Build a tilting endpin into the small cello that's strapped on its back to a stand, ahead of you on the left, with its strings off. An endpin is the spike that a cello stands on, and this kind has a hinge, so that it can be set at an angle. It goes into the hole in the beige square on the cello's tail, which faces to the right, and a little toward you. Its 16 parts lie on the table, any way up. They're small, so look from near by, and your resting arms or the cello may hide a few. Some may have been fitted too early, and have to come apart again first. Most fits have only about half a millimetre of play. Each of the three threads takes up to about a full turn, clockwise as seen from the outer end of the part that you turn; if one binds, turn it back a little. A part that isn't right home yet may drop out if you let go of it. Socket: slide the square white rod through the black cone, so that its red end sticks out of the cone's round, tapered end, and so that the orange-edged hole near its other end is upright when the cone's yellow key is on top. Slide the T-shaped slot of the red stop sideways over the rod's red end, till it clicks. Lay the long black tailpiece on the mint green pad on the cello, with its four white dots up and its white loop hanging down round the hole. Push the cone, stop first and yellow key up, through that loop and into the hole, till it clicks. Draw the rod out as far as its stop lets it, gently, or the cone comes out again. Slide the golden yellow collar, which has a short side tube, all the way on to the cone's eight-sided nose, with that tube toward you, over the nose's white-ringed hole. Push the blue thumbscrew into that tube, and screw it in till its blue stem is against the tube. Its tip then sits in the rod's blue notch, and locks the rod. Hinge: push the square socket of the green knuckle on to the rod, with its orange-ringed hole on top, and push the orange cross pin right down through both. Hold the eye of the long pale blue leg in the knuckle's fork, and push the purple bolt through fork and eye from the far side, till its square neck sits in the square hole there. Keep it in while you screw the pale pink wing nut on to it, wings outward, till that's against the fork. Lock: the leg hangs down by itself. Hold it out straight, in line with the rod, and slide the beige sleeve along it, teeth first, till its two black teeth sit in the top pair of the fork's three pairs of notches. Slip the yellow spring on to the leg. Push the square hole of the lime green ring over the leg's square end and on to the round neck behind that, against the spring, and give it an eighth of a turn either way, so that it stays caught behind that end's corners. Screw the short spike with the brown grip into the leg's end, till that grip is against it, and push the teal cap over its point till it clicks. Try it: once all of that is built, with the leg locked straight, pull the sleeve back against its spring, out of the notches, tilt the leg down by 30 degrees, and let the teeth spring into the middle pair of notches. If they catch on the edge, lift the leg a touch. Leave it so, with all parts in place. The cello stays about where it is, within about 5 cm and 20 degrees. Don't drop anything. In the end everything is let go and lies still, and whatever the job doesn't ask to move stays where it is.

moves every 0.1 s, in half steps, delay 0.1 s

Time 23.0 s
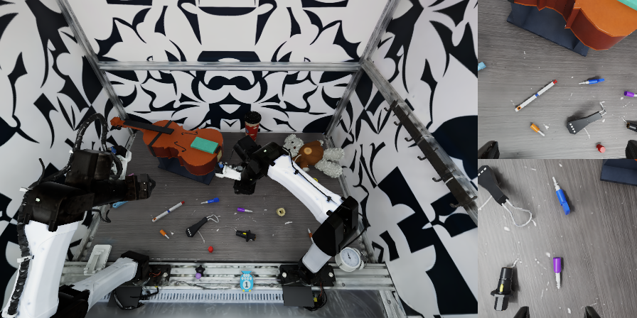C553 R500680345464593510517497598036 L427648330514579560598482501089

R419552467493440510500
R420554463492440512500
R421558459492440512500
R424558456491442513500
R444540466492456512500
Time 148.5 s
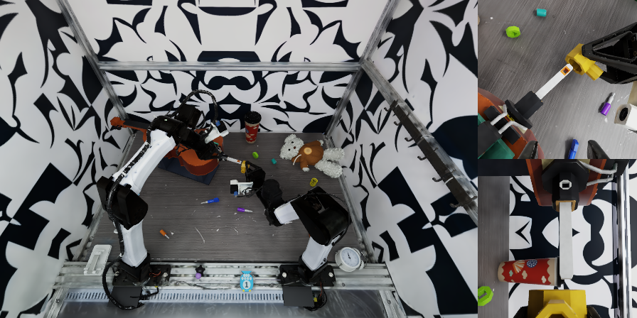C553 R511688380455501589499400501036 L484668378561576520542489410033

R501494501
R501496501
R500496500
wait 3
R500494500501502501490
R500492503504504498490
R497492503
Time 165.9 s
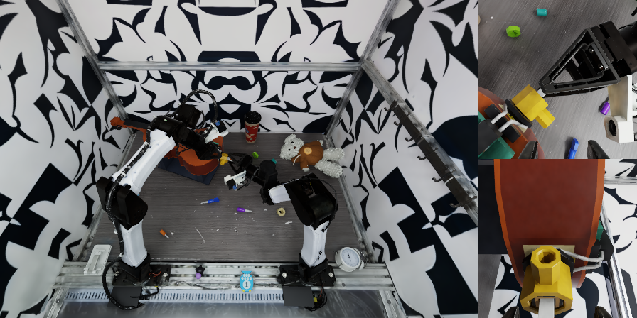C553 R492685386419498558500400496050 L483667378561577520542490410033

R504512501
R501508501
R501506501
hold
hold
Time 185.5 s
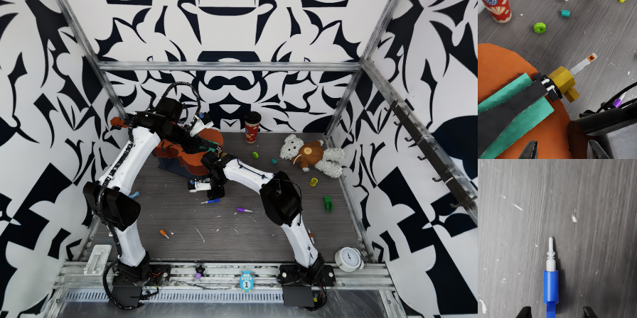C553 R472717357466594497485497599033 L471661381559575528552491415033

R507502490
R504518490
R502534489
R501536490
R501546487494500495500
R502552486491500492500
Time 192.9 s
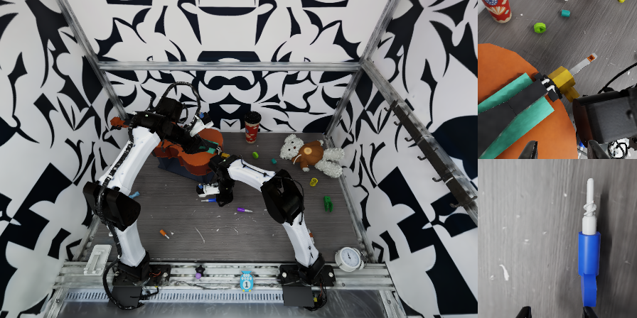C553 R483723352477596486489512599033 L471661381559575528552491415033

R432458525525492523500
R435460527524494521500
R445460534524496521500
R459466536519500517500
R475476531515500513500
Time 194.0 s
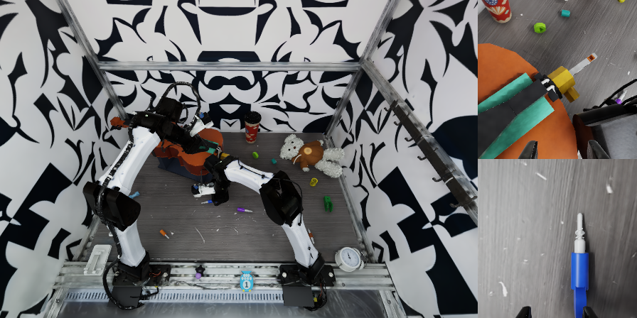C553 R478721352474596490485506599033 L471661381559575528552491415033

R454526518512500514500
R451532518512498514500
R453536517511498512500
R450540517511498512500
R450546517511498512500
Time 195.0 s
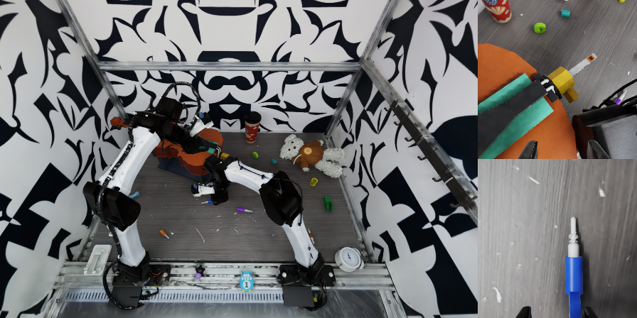C553 R477722353473596492486505599033 L471661381559575528552491415033

R501500496
R503500494
R503500494
R503500494500500500519
R503500494500500500519
R503502494500500500510
R503500494
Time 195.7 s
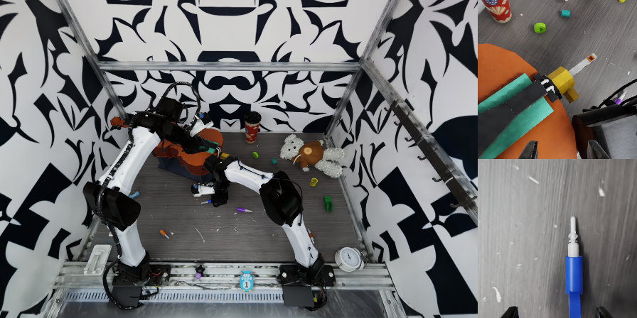C553 R477722353473596492486504599051 L471661381559575528552491415033

R504500493
R505500491
R505500491
R509500490496500496500
R518482489494500495500
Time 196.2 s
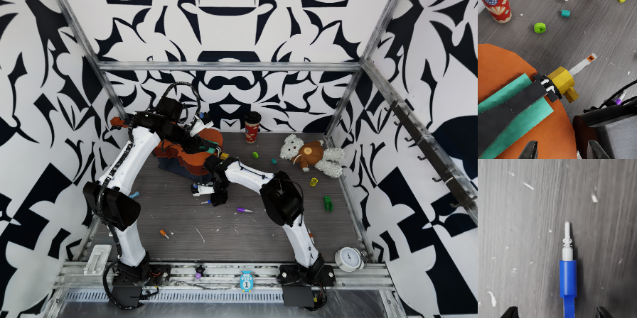C553 R476721354470595494486502599051 L471661381559575528552491415033

R523462489494500495500
R526442492494500495500
R527426497
R521444500
R522470496496500496500
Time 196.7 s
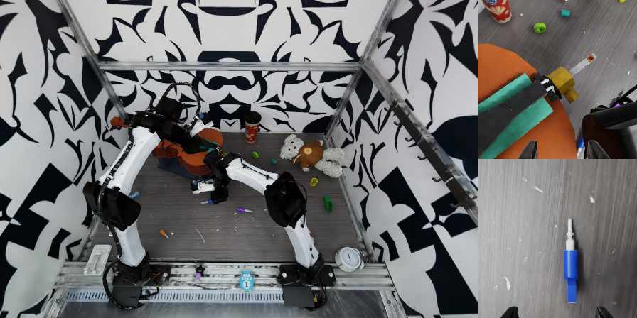C553 R477713353470595494486502599051 L471661381559575528552491415033

R521496495494500495500
R518506495493498493500
R515506498494498495500
R515506498494498495500
R510504501
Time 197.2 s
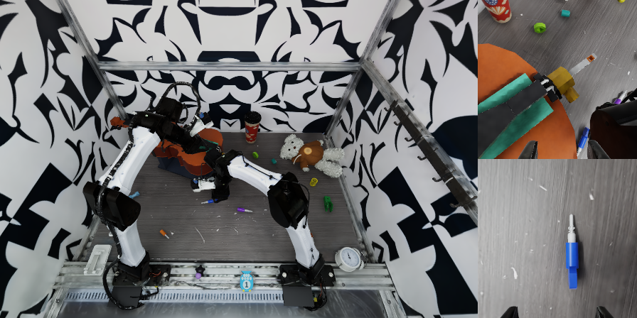C553 R479710352471596493486503599051 L471661381559575528552491415033

R504504501
R500504500
R499508499
R500510497
R499510499
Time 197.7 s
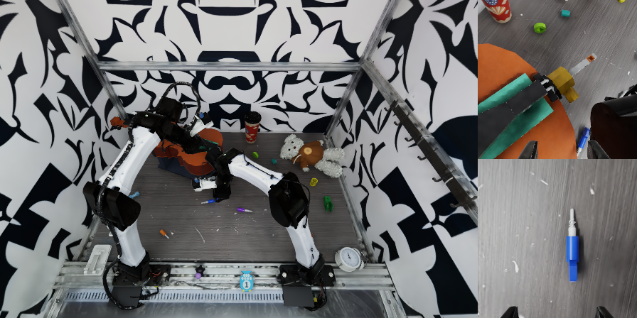C553 R480709352472596493486503599051 L471661381559575528552491415033

R499510499
R497510500
R497508500
hold
hold
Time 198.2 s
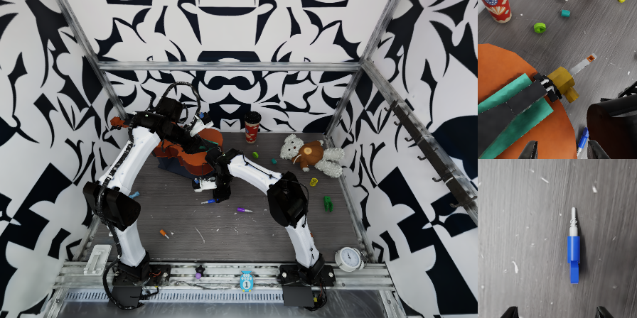C553 R480711352473596492486505599051 L471661381559575528552491415033

hold
hold
R485506505503500506479
R474512511506500508479
R467518513508498510488
R470522513508500510500
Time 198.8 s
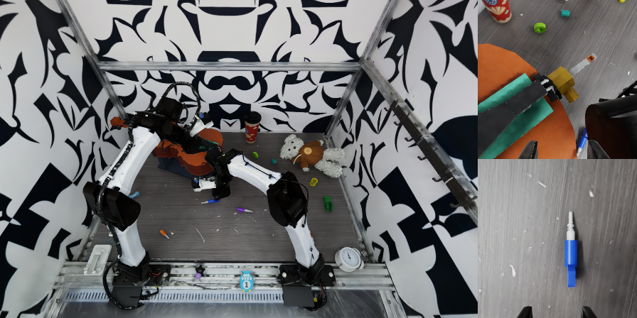C553 R478711353471595493485503599031 L471661381559575528552491415033

R475526507506500505500
R482526500
R486530495
R488532492
R491534492
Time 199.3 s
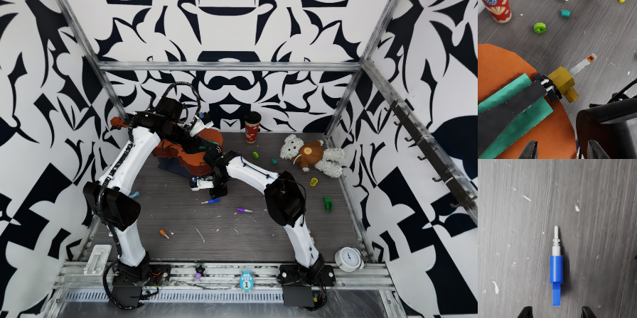C553 R475713356467594496485499599031 L471661381559575528552491415033

R491534492
R494528492
R495522490
R498516490
R498514490
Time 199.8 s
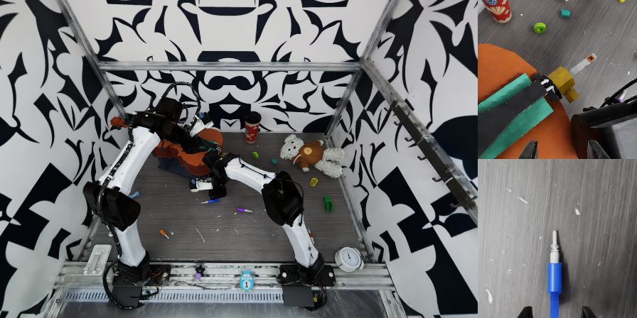C553 R474716356467594496484499599031 L471661381559575528552491415033

R499514489
R499514489
R500512492
R500506497
hold
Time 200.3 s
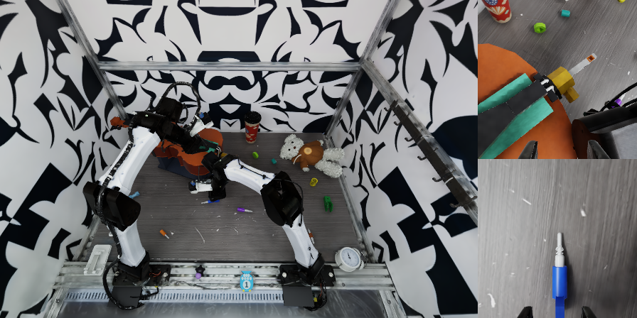C553 R473717355468595495485500599031 L471661381559575528552491415033

R503504500
R503504500
R504504498
R504504498
R504504498
R504504498
R504504498
R503502497
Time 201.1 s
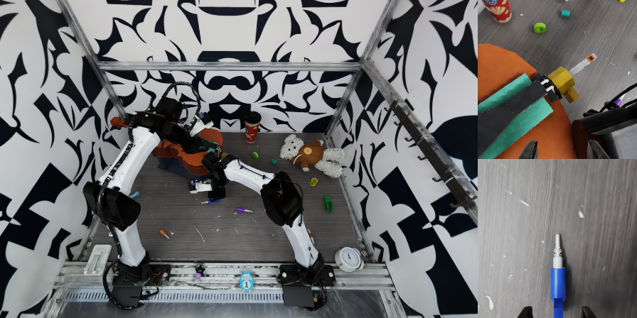C553 R473717355467594496485499599031 L471661381559575528552491415033

R503502497
R503502497
hold
R497520497
R493534499
R493538496
R497546492494500497500
R499552489493500496500
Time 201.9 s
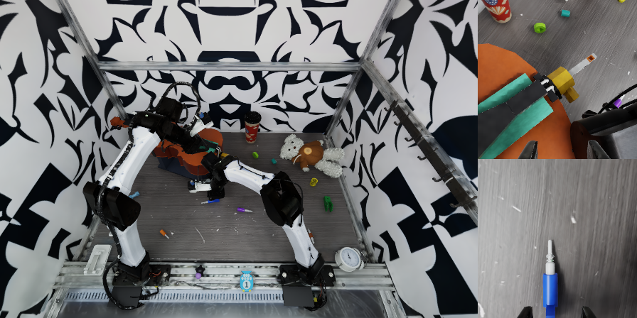C553 R471718357465594499485495599031 L471661381559575528552491415033

R502558486490500493500
R505562483488498492500
R506566478488498489500
R507572477487498488500
R509576475487498488500
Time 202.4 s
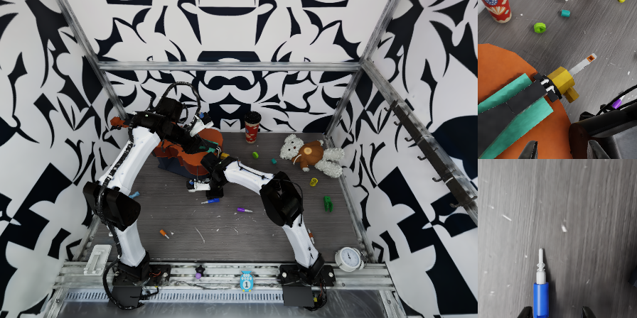C553 R469718358462592502486492599031 L471661381559575528552491415033

R510580474485498487500
R514580470484500485500
R518580468481500483500
R521580468481498483500
R524580465479498481500
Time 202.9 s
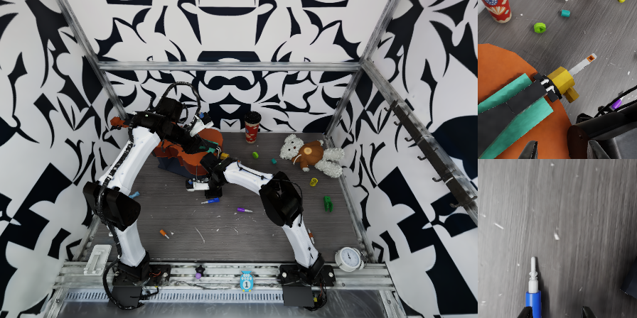C553 R467718359459591504486489598031 L471661381559575528552491415033

R524580465479498481500
R524580465479498481500
R522578466479498481470
R522578466481498483470
R521566468482498484488
R521564468482498484500
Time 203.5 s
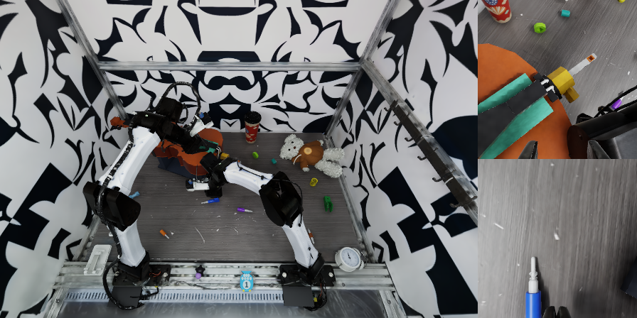C553 R467718359459591504486489598000 L471661381559575528552491415033

R526572462479498481500
R528566463481498483500
R526556465482498484500
R524554468482498484500
R524554468482498484500
R524554468482498484500
R526556465482498484500
R524552468484498485500
R524552468484498485500
R524552468484498485500
R524552468484498485533
R524552468484498485533
R524552468484498485522
R524552468484498485500
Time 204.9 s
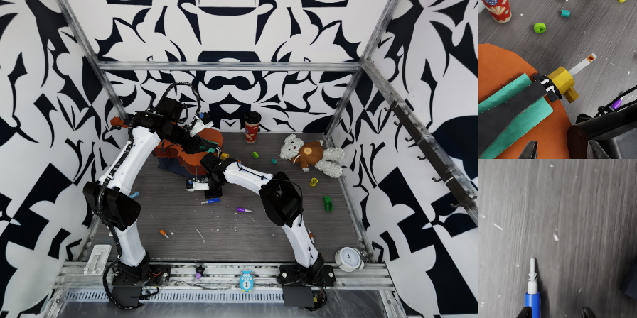C553 R467718360459591504486489598032 L471661381559575528552491415033

R524552468484498485500
R524554468484498485500
R524552468484498485500
R524552468484498485500
R531532469482498484500
R538510473484500485500
R544488472484500485500
R550472472482500484500
R548484473482500484500
R545486474484500485500
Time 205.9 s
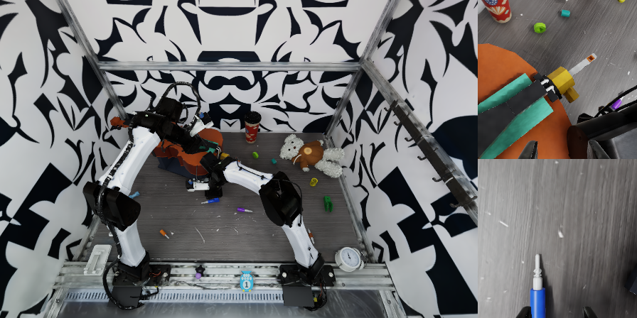C553 R468718358461592502486492599033 L471661381559575528552491415033

R540488480488500489500
R539488481488500489500
R539490481488500489500
R537488482490500491500
R536490484490500491500
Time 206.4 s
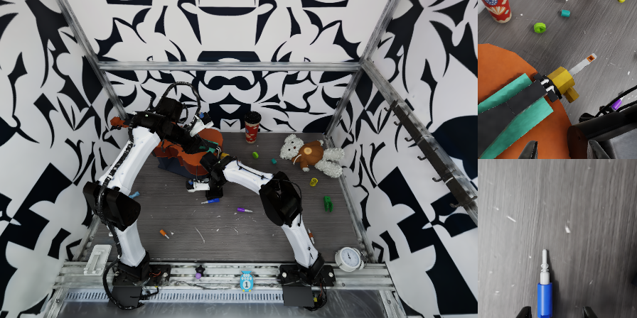C553 R469718357463593500485495599033 L471661381559575528552491415033

R532490483491500492500
R526490489493500493500
R521492495496502496500
R514492499
R510494504
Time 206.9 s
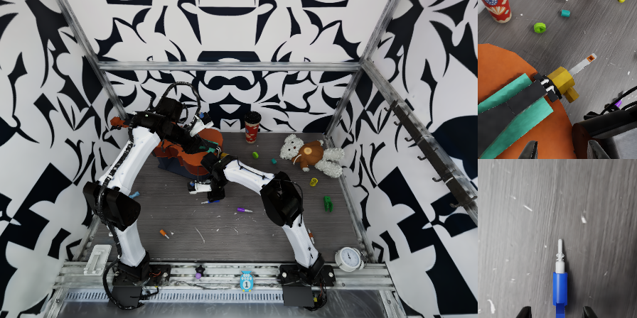C553 R472717354466594495484499599033 L471661381559575528552491415033

R507494507
R505494507
R503494508
R500496508
R500496508
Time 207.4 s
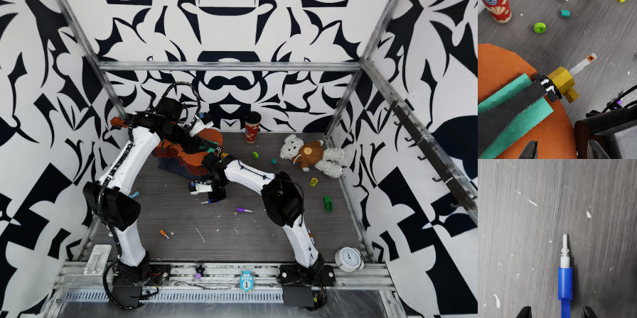C553 R473717354467594494484501599033 L471661381559575528552491415033

R499496510
R499496510
R502500507503502500500
R505506507501502499500
R507512507500502497500
R507512507
R507512507
R506512505
R506512505
R506512505
R506512505
R506510505
R506510505
R504510504
R499526501
R493540502
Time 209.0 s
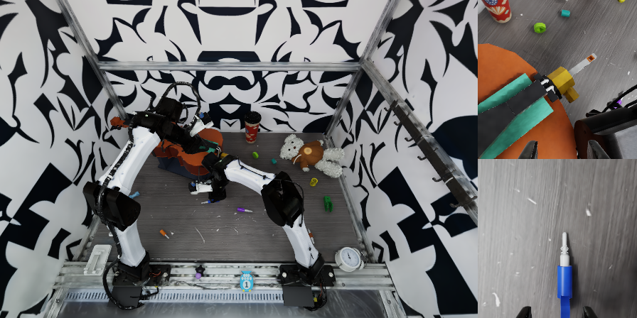C553 R474717354468595495484500599033 L471661381559575528552491415033

R490542502
R489550501
R487558499
R489562498
R487560496
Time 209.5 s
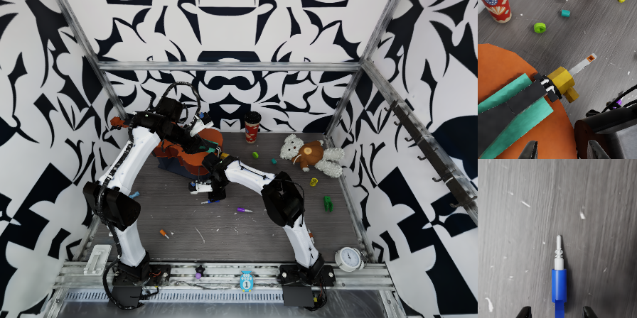C553 R473718355466594497485497599033 L471661381559575528552491415033

R487560494
R487564491496498496500
R488570489494498495500
R500500500500500500500
R500500500
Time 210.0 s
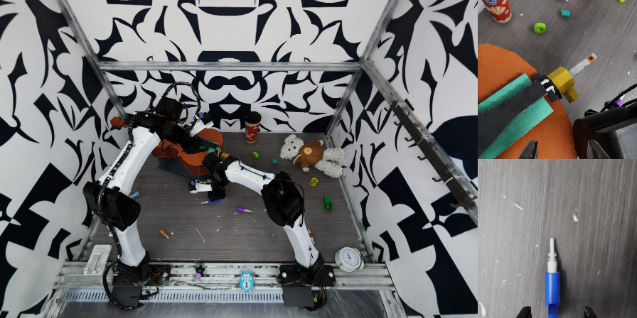C553 R472718356465594499485496599033 L471661381559575528552491415033

R500494497
R501502496
R500498494
R500496494
R498494493
R500494492
R501494490
R499492489
R499490489
R498490487
R498488487
R498486487
R496486486497500497519
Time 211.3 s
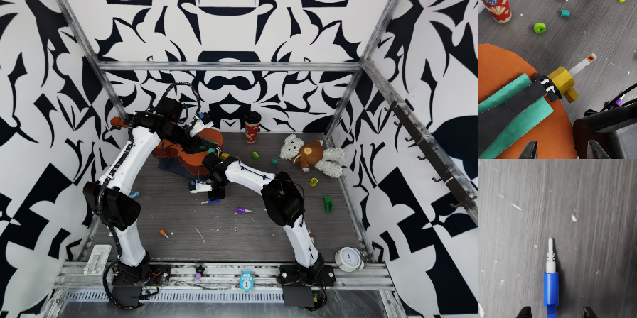C553 R472718356465594499486495599033 L471661381559575528552491415033

R496486486497500497519
R495486488499500499510
R492486488
R491488489
R491488489
